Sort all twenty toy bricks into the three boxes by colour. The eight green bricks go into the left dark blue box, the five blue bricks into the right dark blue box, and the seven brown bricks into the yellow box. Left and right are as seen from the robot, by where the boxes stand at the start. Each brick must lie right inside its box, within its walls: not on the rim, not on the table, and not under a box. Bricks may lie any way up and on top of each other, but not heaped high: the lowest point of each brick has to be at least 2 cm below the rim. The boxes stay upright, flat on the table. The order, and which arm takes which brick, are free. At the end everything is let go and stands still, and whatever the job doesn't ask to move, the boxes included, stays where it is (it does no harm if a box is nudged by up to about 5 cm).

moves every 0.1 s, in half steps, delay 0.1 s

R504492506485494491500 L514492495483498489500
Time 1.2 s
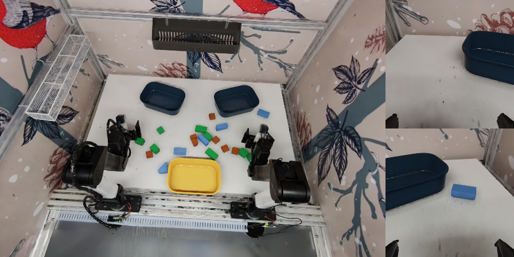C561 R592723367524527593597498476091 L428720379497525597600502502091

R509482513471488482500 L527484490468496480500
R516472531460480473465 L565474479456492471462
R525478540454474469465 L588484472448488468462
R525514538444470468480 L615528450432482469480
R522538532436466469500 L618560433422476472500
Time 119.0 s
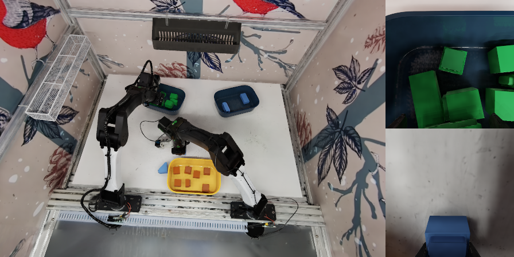C561 R495743347501600499504501600031 L459730425516584552594504466075

R498494500 L498494500
R498496500 L496468498
R498496500 L494444498
R498470500 L497414492
R500446498 L501392484
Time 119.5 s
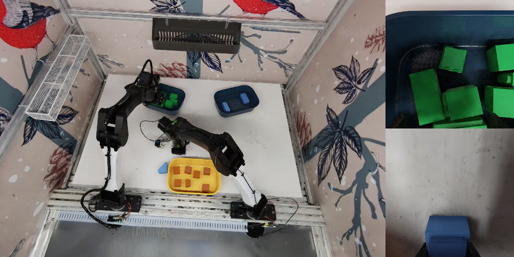C561 R495742347501600499504501600031 L459728424515585551594504466075

R508402503504510502490 L506402445500514502500
R521370507508520501490 L510418415496524504500
R552354524512534501490 L517448378490536507500
R582344548516544501490 L528476354486544507500
R620374576518552501490 L535500341484550507500
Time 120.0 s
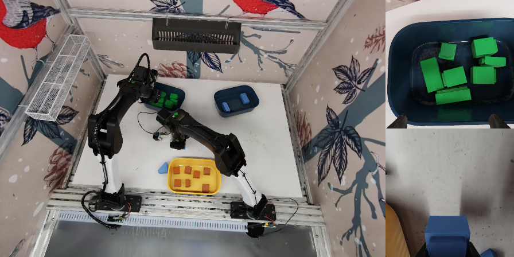C561 R495725349499600502512498599031 L458712413517585550591506459075

R641408592518554501490 L537506341486550505500
R649450598518554499490 L535506347490552503500
R644474602518550501490 L535504349492552501500
R636488603520548503490 L535504349492552501500
R630490609523548506490 L535506347492552499500
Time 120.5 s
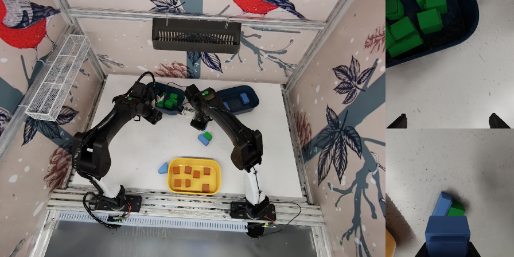C561 R525712370500599511547491588031 L464712380527589537574505433075

R627484615527548510490 L535508345492552497500
R627480619529546512490 L533512343492550497500
R625480621529546514490 L533514343492550497500
R619480628531546514490 L533518341492550495500
R618490632527546516490 L529530344492550495500
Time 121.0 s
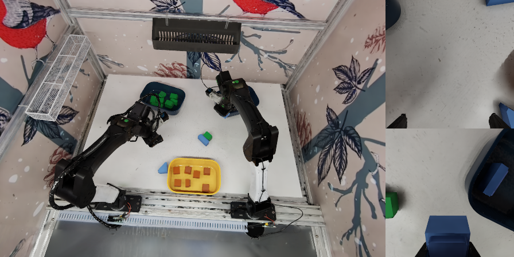C561 R553709391500597524573484566031 L470712351537589527552505415075

R615504628523544516490 L527540344490550495500
R609520618523544518490 L523560370491548493500
R602528605523544518490 L520574394491548493500
R572532581522544521490 L515574435493546490500
R545528573522544523490 L518560465497548486500
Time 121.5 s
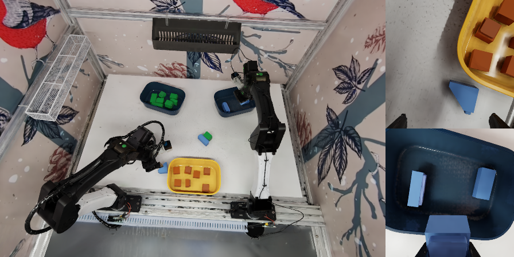C561 R577712410500594534590485540031 L472723327544589513527500404075

R518516555519532517490 L521532486501538486500
R503512540515520513490 L518516493501526488500
R496516528509510507490 L515506491499518490500
R496516522506508506490 L511506489495512492500
R496512522506506504490 L507510487494510494500
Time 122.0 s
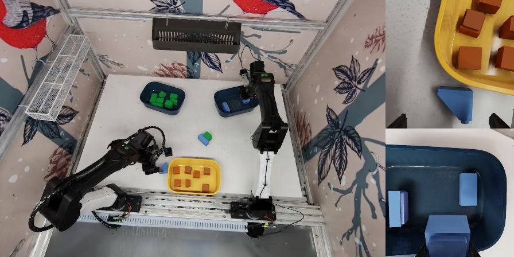C561 R580713414499592539595489528031 L474726326549586509513503401075

R498512522506504502490 L505510486494508496500
R499512518506504502490 L503510488494506496500
R499510512 L501506490494504498500
R498504506 L502504496
R498494504
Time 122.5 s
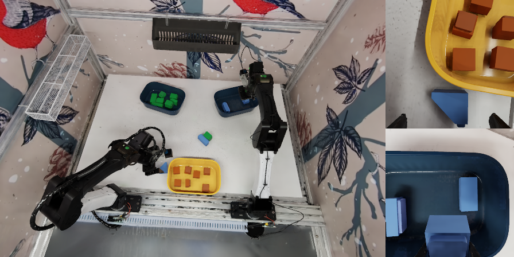C561 R580716416499591541596490525031 L475727325551586504510499400075

R498490502
R500492500
R500492498
R500492498
R500494498
R500492498
R500492498
R500494498
R500494498
R500494498
R500494498
R500494498
R500494498
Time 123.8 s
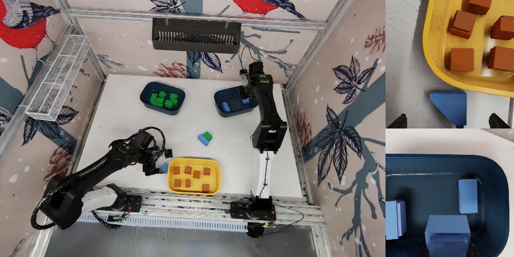C561 R579716417499591542596490525031 L475727325552586504509499400075

R500492500
R500494500
R498506500 L510508501
R496518502 L522518502
R496552504 L527548506
R496578506 L527574508
R499586512 L515578509504496500500
R502578522510500499490 L511564509508496499500
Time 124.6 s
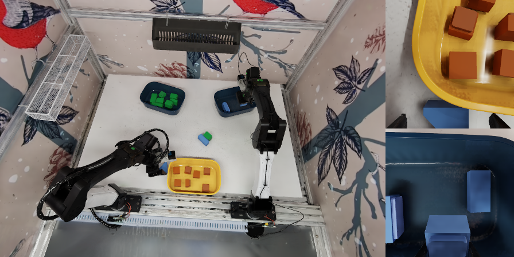C561 R578727414498593537596491526031 L477735324550586501509496400075

R502550528514500499490 L511530517512496495492
R502534528514500499490 L511512515512498495492
R501522520510500499490 L507504512508498497492
R501518512506500500490 L502506506
R501514508 L500508500
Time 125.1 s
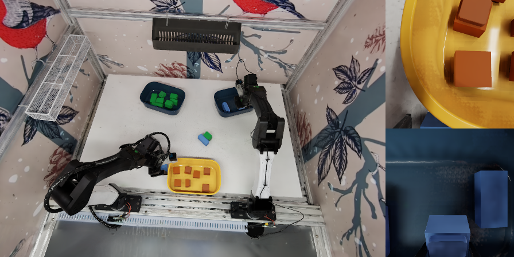C561 R578735417498591541596490526031 L479740325552585504510499400065

R500516504 L498508500
R502518500 L498508498
R502518500 L498506498
R502516500 L500504498500500502460
R502510500 L500502498500500500460
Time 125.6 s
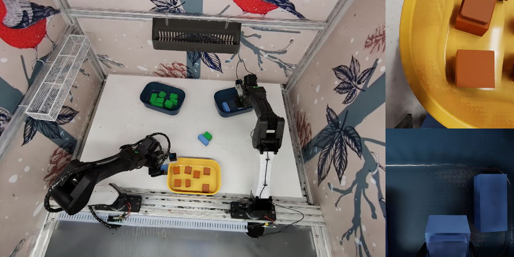C561 R578735417498591542596490526031 L479741325551586505510499401056

R502508502 L500502498500500500460
R502508500 L500502498500500500460
R502508498 L498502498500500500460
R502508498498500500514 L498500498
R502508498498502500512
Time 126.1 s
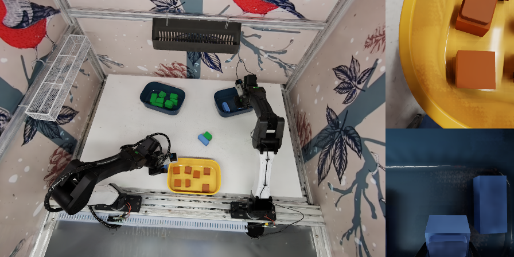C561 R578735418498590543596490526031 L479741326552586505511500401047

R502508498498502500511
R500508498
R502508498
R500508498
R502484496 L490482499
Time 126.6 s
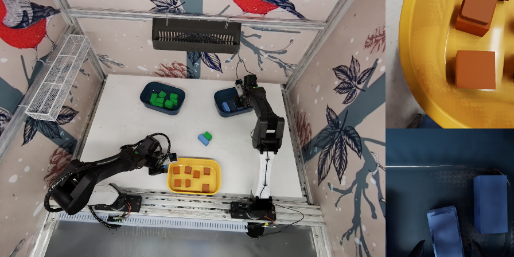C561 R578736418498590543596490526042 L479741326552585505511500401047

R504462496 L480462497
R504428496 L480418499
R502396498 L484378507500498500490
R502374494502500500540 L518362531502496498490
R502376478498500500540 L539374543498490500490
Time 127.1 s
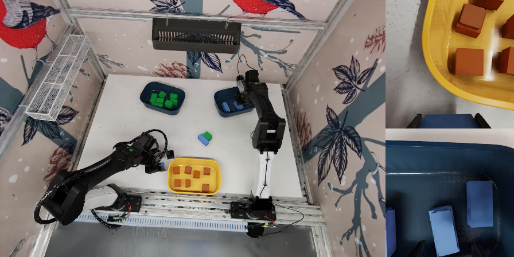C561 R578723420498589545596489526060 L477726328552585509512503401047

R503398460492500499531 L569422569492486503490
R502418448490500499510 L591458592490482505490
R501466434486498499505 L596502603492480505490
R503494426488498501500 L594524606498478500490
R501494432 L568534581504476496490
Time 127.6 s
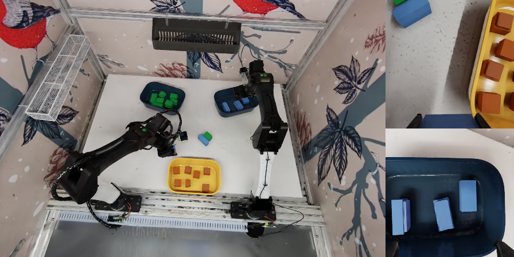C561 R578716412498593538596491526090 L493721343547588507520497402047

R503472460510500499500 L548536561508476493490
R504450496522500498500 L531512542509482491490
R505444510522500498500 L522500530509488491490
R505444514518500499500 L516494523508494493490
R505448508514500499500 L513494517506496496490
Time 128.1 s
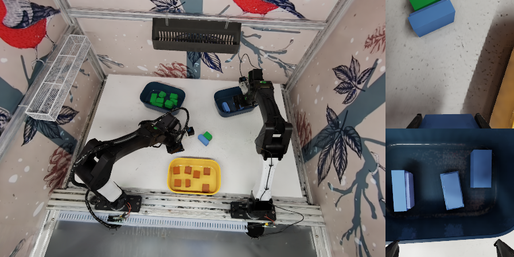C561 R578718406498593537596491526090 L497726349548587513529499404047

R504450504512500499500 L511494513
R504450504512500499500 L511496511
R504454504512498499500 L509496509
R502462504510498499500 L507496508
R502480504 L506494506
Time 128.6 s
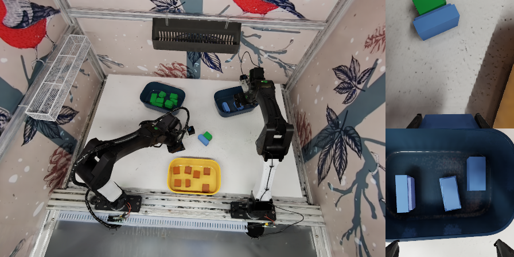C561 R578712406498591541596490526090 L498727350548587514530499405047

R502496502 L504492506
R502506502 L504494504
R502506502 L502494504
R500506502 L502494504
R500506500 L502494502
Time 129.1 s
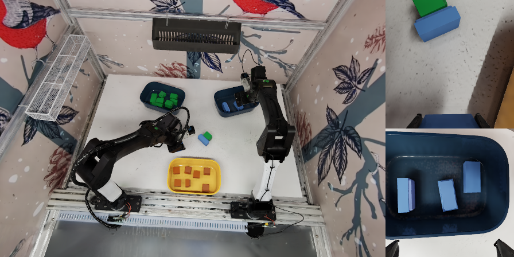C561 R579711406498590543596489527090 L498726350548586515530500405047

R500506500
R500506500
R500506500
R500506500
R500506500
R500506500
R500506500
R500506500
R500506500
R500506500
R500506500
R500504500 L500514500
R500506500 L502526500
R500504500 L502556500
R500504500 L502584498
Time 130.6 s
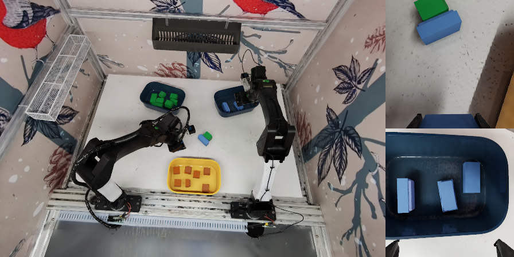C561 R579711407498590543596489527090 L499727351549585516530501405047

R500504500 L498588494
R500504500 L498572498
R500504500 L502536504
R500504500 L504516506504500496490
L500512502
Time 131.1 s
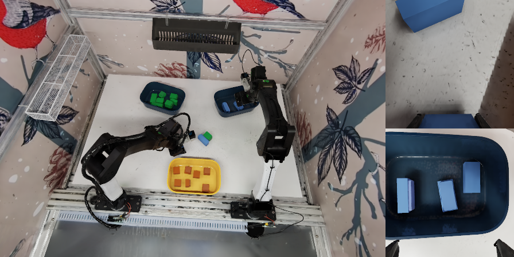C561 R579712407498590543596489527090 L499738351549586515530500405047

L496514496
L494516494498500500514
L493516492498500500512
L494516494498500502511
L496512496
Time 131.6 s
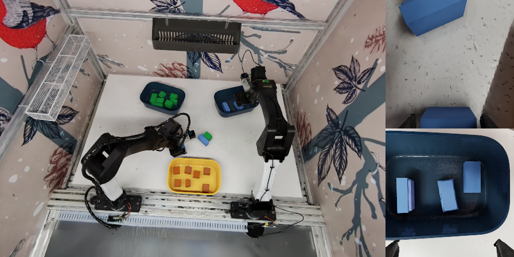C561 R579712407498591542596489527090 L499739350549586515530500405058

L498506498
hold
L498478498
L496456498
L502424502498498500500
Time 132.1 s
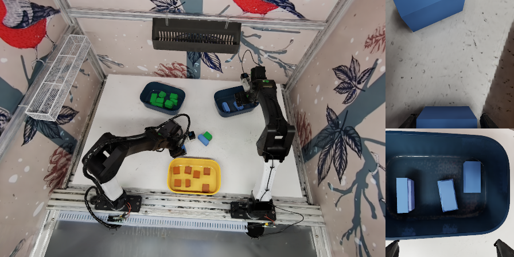C561 R579712407498591542596489527090 L499740350548587514530499405058

L513392509500496500500
L550388530498484504500
L575406539491472513500
L601446545484464523509
L604488551476456530509
